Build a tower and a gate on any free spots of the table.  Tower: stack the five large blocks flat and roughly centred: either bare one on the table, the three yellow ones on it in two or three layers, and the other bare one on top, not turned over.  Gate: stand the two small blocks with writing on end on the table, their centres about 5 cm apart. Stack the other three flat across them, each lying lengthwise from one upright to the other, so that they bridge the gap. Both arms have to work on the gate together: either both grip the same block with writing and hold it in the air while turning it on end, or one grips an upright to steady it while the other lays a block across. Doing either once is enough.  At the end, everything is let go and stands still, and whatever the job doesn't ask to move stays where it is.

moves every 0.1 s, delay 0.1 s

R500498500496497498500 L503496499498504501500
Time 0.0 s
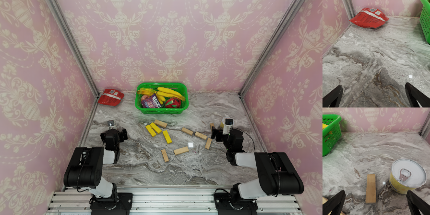C551 R590701375500539592600502499095 L427707374475545586597506525095

R499496500492495495500 L506492499496509502500
R497491501488491492500 L516487496494515503500
R493485503486487489500 L525482496493520504500
R488489501482486488500 L535484494492522505500
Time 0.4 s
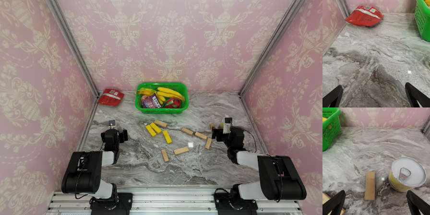C551 R591700375498546589600498503095 L430706372481548586598508517095

R485498496479485488500 L543490491490523505500
R486505492481488490500 L538497490491519504500
R484507490481488491500 L537499488491517503489
R481506491482487491500 L538498488491517504489
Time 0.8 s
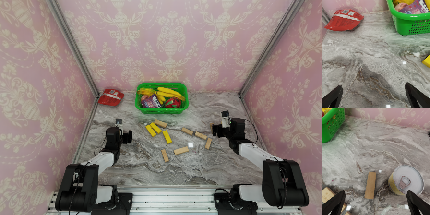C551 R589697376495559581598490514095 L441702370497553585599513496092

R483501494485489492500 L535494491493515503493
R483502496485488491500 L539491491494516503492
R483507494482489490500 L539493489494516503492
R485507494484490491500 L535494490494514503500
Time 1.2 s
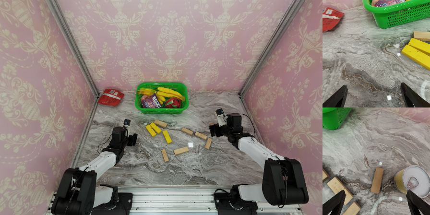C551 R583697376491570571595486526095 L452702367508560580597515479078

R485505494484490490489 L537494489494515503492
R487506492483490489489 L538493489494516503492
R488505494484490490493 L535493491495514503500
R488505494484490490491 L537493490495515503492
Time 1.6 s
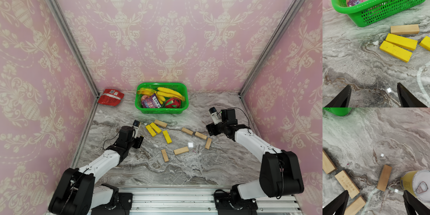C551 R578698376490580559591483538085 L465702363518566573592516463069

R488507492483489489491 L538495489494516503493
R488506492484490490495 L535498490493514503500
R487506491484489490492 L537500489492515503500
R488506490483489489492 L538501488492516504500
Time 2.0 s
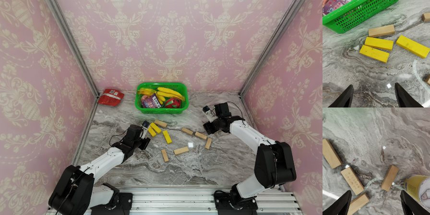C551 R574699376492588547585482549075 L476700360527570566584516449062

R490505491484490490495 L535500488493515503500
R489506491484490490491 L537500488493515503500
R489507489482489489491 L539501487493516503500
R490506489484490490495 L536501488493515503500
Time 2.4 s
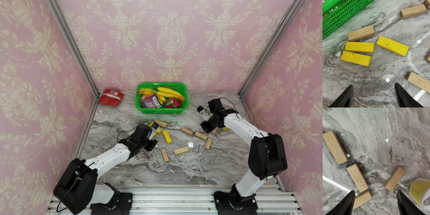C551 R570700376495594535579482559063 L488701356534575557575515435062

R490507488483489489494 L537500487493516503500
R491508486482489489494 L538500487492516503500
R492506488483490489500 L535501488493515503500
R491507487482489489500 L538502486493516503500
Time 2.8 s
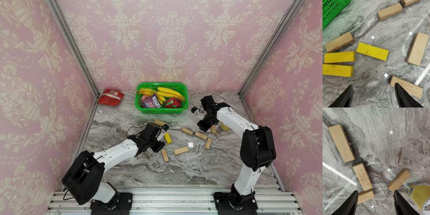C551 R565702376501598522572484568056 L500701353539580546563513424062

R492508485481489488500 L538504484492517503500
R494507485482490489500 L535503486492515503500
R494509484481489489500 L536504486492516503500
R495508483481489489500 L535505485492516503500
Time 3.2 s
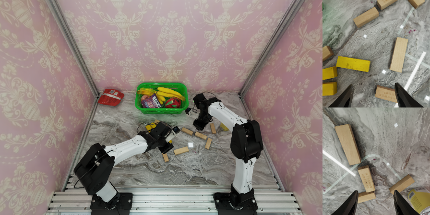C551 R561704377507599510564488576056 L512702350543583535551509414062

R496507484482489489500 L534506485492516503500
R499508483482490489500 L529509486492515503500
R503507482483491490500 L522510488493514503500
R505506483484492491500 L518510490494512502500
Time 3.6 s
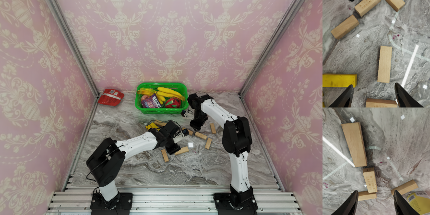C551 R558707377514599500557492582056 L522705347545586523538505408062

R506505483486492492500 L515509491494510502500
R505506484489494494500 L511508492496508501500
R505507485491495495500 L508508494497505500500
R504508487492496496500 L505508495497504500500
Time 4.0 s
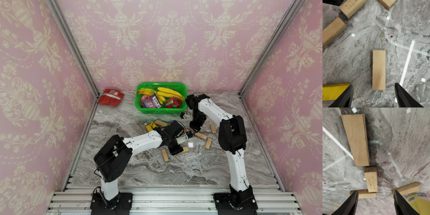C551 R559709376518598493553496585056 L526708346544588517531503405062

R504510487492497496500 L505510497498503500500
R504513486493497496500 L505511497498503499500
R505514487493497496500 L506510498
R504511487493497497500 L505508497
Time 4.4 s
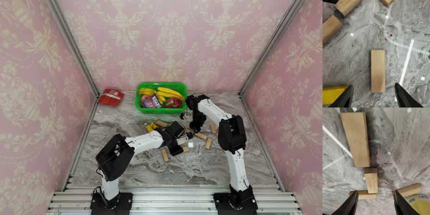C551 R559711375519598492552497585056 L527710346544588516530502405062

R503506490494498497500 L503507496
R503505490494498497500 L502507495
R503505489494498497500 L501507495
R503505489494498497500 L501507495
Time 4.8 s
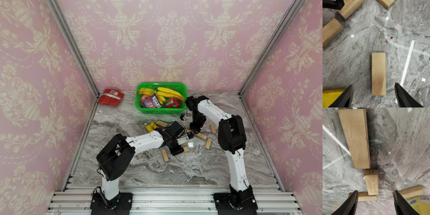C551 R559712375519598492552497586056 L527710346545588516529503404062

R503505489494498497500 L501507494498502501500
R503504489494498497500 L500506495
R502503490495498498500 L500504496
R502500493497499498500 L500501498
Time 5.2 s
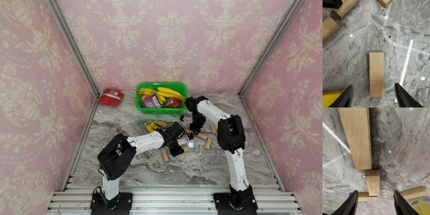C551 R560713374521597489551498586056 L528711345545588514528501404062

R502499495
R501499498
hold
hold
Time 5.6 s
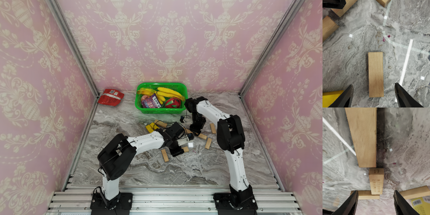C551 R560713372522597487550500587056 L528712345545588514528501404062

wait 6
R502507500 L503510500
R505514498501499500500 L507521500
R506519498 L509526501499500499500
R505517502503498501500 L508525502
